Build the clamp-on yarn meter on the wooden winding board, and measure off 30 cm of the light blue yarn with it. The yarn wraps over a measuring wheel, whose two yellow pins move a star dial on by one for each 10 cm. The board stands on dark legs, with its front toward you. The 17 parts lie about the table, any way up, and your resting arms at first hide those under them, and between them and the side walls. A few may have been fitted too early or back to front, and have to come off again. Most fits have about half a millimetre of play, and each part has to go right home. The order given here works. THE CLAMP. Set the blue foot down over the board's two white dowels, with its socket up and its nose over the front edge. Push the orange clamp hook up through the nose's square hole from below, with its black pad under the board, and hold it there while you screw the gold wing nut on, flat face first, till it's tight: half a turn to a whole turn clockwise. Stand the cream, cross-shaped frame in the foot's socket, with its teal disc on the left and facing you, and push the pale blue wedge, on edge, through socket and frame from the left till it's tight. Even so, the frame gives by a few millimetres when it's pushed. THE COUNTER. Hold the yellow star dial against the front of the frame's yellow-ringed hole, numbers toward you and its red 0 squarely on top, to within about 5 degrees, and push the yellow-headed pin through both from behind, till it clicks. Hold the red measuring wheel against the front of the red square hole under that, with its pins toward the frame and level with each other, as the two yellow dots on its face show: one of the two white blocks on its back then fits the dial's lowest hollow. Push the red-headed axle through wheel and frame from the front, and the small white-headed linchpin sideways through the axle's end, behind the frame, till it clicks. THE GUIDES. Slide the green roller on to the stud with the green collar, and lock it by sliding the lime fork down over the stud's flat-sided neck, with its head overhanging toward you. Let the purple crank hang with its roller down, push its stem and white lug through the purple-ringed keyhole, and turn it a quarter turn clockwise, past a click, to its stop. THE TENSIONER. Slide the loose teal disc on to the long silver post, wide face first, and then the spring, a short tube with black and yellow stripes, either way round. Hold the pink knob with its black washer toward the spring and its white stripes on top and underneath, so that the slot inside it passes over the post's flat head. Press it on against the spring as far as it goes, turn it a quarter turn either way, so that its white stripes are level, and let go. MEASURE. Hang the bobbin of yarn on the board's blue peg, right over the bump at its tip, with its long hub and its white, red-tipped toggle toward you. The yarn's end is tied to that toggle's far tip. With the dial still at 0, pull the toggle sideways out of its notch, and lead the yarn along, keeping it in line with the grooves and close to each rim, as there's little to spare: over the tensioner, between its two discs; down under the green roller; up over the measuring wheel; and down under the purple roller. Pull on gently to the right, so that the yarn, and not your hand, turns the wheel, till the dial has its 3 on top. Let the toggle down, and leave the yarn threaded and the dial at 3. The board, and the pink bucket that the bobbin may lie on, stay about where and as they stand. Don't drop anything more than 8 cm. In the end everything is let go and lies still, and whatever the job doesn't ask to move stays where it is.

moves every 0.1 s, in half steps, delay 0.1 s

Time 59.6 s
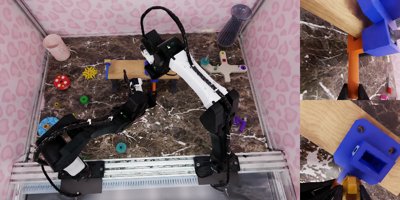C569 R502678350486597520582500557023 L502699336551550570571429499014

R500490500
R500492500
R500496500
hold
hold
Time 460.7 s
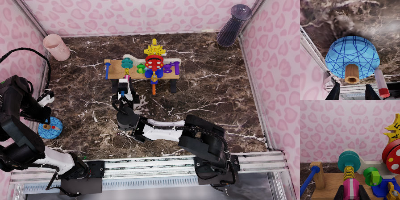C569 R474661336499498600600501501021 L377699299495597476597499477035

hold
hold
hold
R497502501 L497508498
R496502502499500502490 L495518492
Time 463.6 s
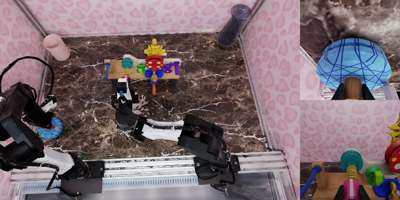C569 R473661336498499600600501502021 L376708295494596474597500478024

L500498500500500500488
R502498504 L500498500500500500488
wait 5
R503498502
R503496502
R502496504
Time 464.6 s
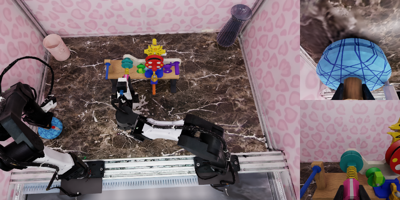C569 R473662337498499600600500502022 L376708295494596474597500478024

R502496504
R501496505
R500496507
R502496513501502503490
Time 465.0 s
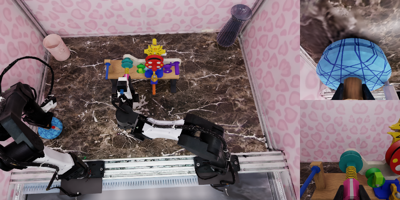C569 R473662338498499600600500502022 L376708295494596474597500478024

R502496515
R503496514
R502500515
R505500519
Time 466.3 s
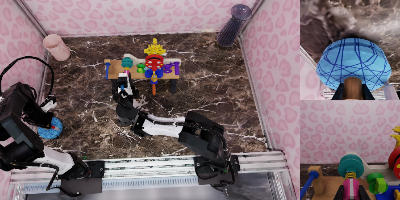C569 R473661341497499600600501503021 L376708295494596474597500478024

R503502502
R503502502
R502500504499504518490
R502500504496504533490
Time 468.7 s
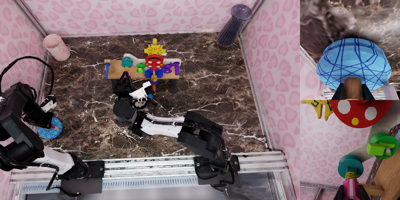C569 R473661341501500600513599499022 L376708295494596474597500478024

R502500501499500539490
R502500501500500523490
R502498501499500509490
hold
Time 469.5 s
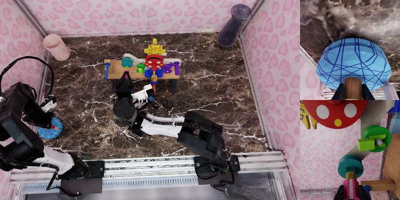C569 R474661341501501600494600499022 L376708295494596474597500478024

R501500498499500497526 L512442503502500501490
R499500497499500497518 L512444503
R494502487 L536444506517494506490
R490504482 L562452510529490506490
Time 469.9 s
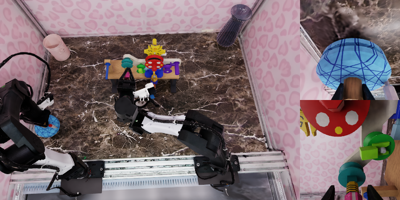C569 R476660344504501600494600500046 L377699297491597479597504478024

R488504481500496496500 L559468508524490503490
R486504480500494496500 L563476512530486504490
R486504480500494496500 L566486519535482505490
R487506478500494496500 L577484524544480508490
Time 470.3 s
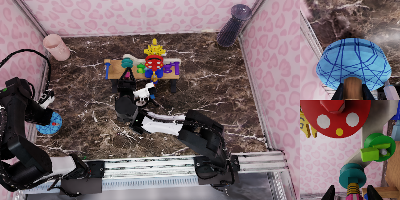C569 R476660344504500600493600500046 L384693297487599491598511482024

R486506477499494495500 L578472538555480510490
R488508451499494495500 L572470544558476509490
R492510429499496495500 L571472545557474507490
R503506415501496487500 L571476545557474502490
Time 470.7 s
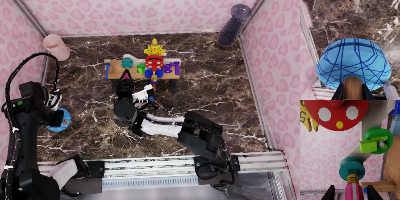C569 R473662338501501600496600499046 L398687300481597515597521490024

R513490414506496483500 L570474547559472499490
R526476446511494474494 L565474547559470491490
R532464475514492469494 L563472550559470487490
R534458495516490465500 L561472554559470480490
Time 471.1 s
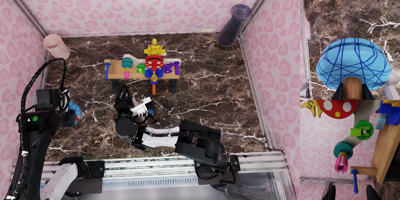C569 R474665327496499600511599502041 L410683303481591537598520502024

R529460499518486462500 L563472555560472475490
R523462500518482459500 L560472555559474468490
R521464504520480456500 L558472554557476464490
R518464501520478456500 L557470556556478459490
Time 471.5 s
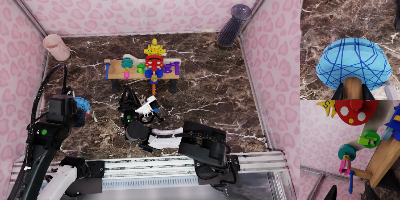C569 R478664326488494599532594509041 L420681307487582556599507513024

R516466500518478455500 L559468557555480456490
R513470498518478455500 L560466555554484453490
R513470498518476455500 L562464556555486452490
R511476497519476453500 L563460555556488450490
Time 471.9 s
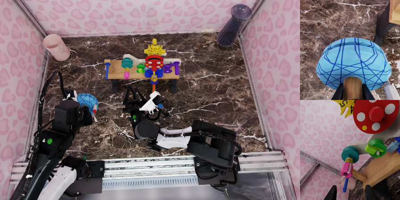C569 R481661326478491597552583520041 L428681310498572570597486518024

R512480496519476450500 L564456556557488448490
R510482495517476449500 L564450556557488448490
R510484495517476449500 L563446555558488447490
R510486495517476449500 L561442554559488445490
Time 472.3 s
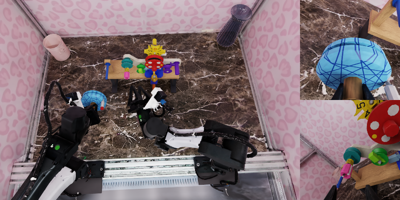C569 R484660326466491594567567531041 L438681314509558581592464515024

R510492495517478449500 L560436551560488443490
R509496494515478448500 L560430551560488443490
R509496494516478451500 L557424549560488443490
R507496493511482462500 L543430540552490452490
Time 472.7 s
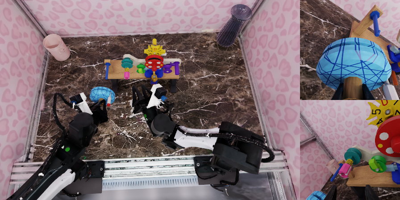C569 R486659326456493590578546542041 L447680319516539591583445509024

R507498493510482464500 L525432539543490461490
R507502493508484467500 L514432539535492470490
R509500494509486470500 L509434538530494474490
R510500495507488476500 L509444531525498478490
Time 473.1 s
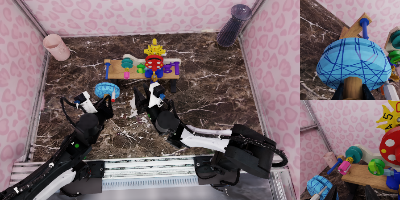C569 R487658326449497586582531549041 L450679324516530594578438506024

R511498493509486470500 L504446524523498481490
R516498493511484462500 L509446515523500481490
R520494494513480456500 L512450512522502483490
R520496494515480453500 L510454511518502485490
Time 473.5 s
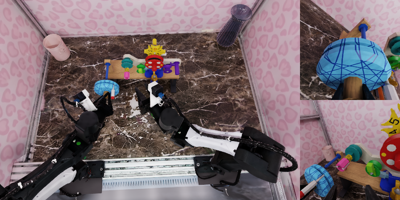C569 R489658326444501583582515555041 L450678326515527595576436506024

R512504491510484464500 L511458509517502487490
R503510490505488477500 L507462507514502488490
R500510493500492488500 L506468506513500489490
R501502494500494496500 L504474505510500492490
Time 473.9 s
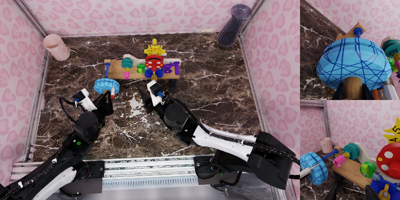C569 R490659326441507580580500559041 L450675326516522596574433503024

R503496495 L502482504509500494490
R504490498 L502490501
R505490499 L502496501
R505492499
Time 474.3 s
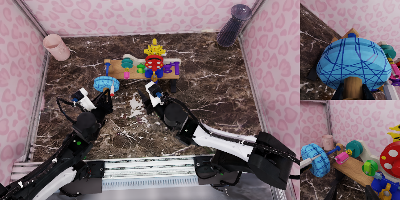C569 R490659325439508579579499561041 L451672327517518597572430500024

R504498498 L501506498
L499508497
L499506497
L499506497
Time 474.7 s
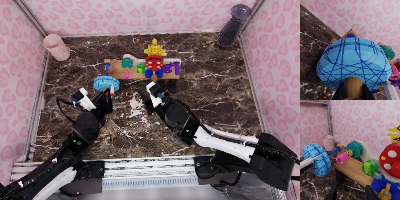C569 R490659325439508579579499561041 L451672327517517597572430500024

L499506497
L499506497
L499506497
L498506499
L498506499
L498506499
L499504497
L500502500
hold
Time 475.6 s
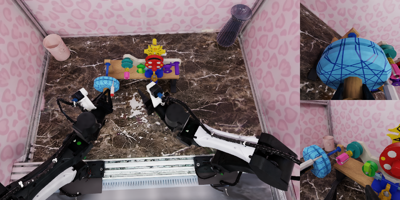C569 R490658325439507579579499561041 L451673327517518597572431501024

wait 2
L500500504
L499498509
L497498512
L495496516501500503490
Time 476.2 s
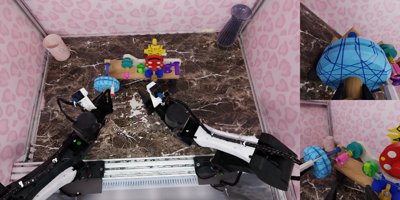C569 R490658325439507579579500561041 L450674327517520597573431502024

L496490514
L500484512
L502480508
L502480508
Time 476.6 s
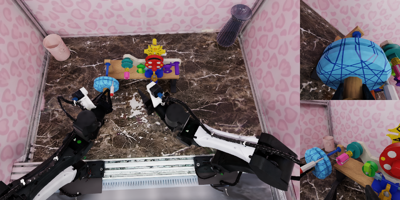C569 R490658325439507579579500561041 L450675328517521596573431502024

L502480508
L502480508
L502480508
L500480507
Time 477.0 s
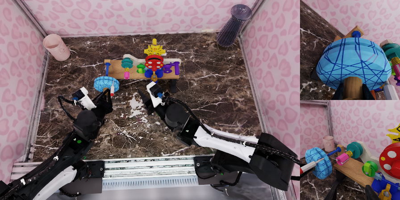C569 R490658325439507579579500561041 L450674329517520596573432502024

L500484504
L501492503
hold
hold
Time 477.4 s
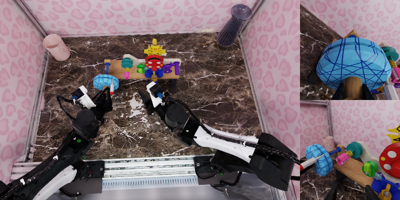C569 R490658325439507579579500561041 L450672329517519597573432501024

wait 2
L502500501
L501500503
L499498509
L499498513
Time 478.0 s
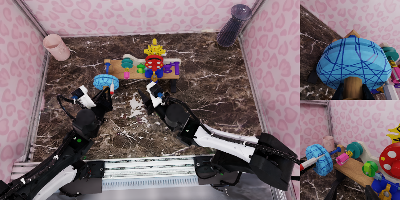C569 R490658325439507579579500561041 L450672329517519597573432501024

L500498516
L501498517
L501496517
L501496514
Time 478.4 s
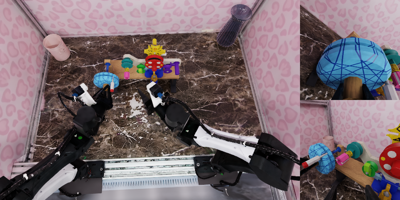C569 R490658325439507579579500561041 L450672332516519597573432501024

L501496514
L501496514
L500496516
L500496516
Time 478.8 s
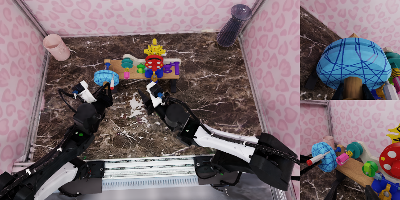C569 R490658325439507579579500561041 L450672335516520597573432501024

L500496516
L501496517
L501496517
L501496517
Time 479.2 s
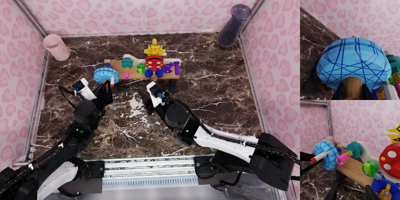C569 R490658325439507579579500561041 L450672338516520597573432502024

L501496517
L501496517
L500496519
L500496516
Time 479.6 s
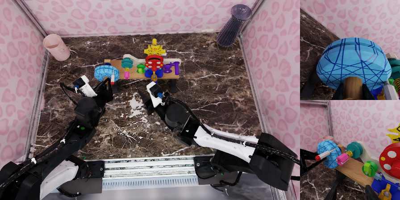C569 R490658325439507579579500561041 L450673340516520597573432502024

L500496516
L501496517
L500496519
L501496517
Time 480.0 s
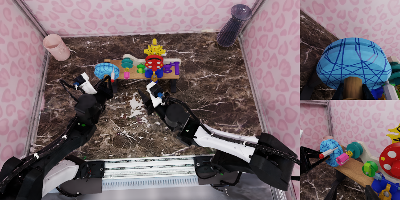C569 R490658325439507579579500561041 L450672343516520597573432502024

L501496517
L501496517
L500496519
L500494516
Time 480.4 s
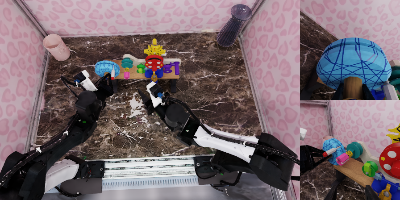C569 R490658325439507579579500561041 L450672346516520597573432502024

L501496510
L501496505
L501496503
L502496501
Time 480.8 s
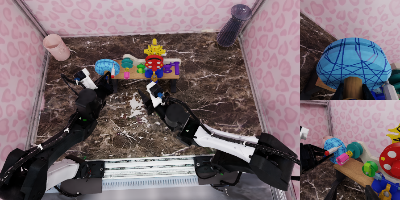C569 R490658325439507579579500561041 L450672347516520597573432502024

L502496501
L502496501
L502496501
L502496501
L502496501
L502496501
L502496501
L502496501
L502496501
L500500500
hold
hold
L499500497
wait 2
L500500493500500500514
L499500490500500500513
L499502490500500500510
L497510489
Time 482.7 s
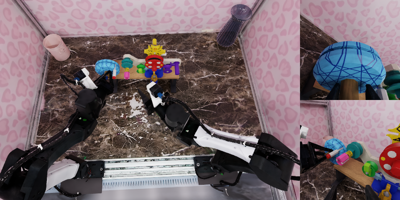C569 R490658325439507579579500561041 L450671347517518597572431500036

L498510487
L498512485
L498512468
L497516456
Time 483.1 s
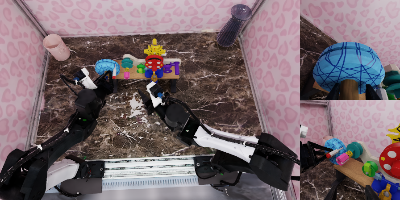C569 R490658325439507579579500561041 L450670347517517597572431500036

L496518430493500503500
L502526412491500504500
L504534420488502504500
L480532441485510517515
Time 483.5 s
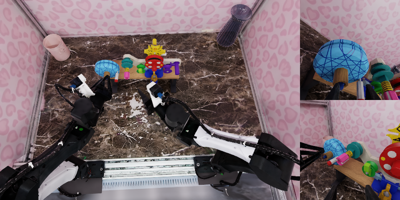C569 R490658325439507579579500561041 L451664336520509597570430492036

L454532460482516533515
L445526471482526545508
L456522476481536550500
L471520482479546550500
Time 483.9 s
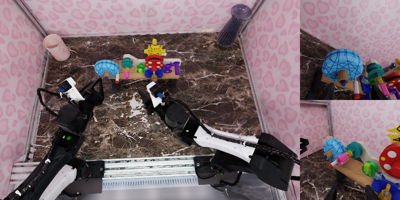C569 R490658325439507579579500561041 L440658333522509597579440488050

L480514483480552549500
L485510479481556547500
L489508477482556545500
L487510476481558542500
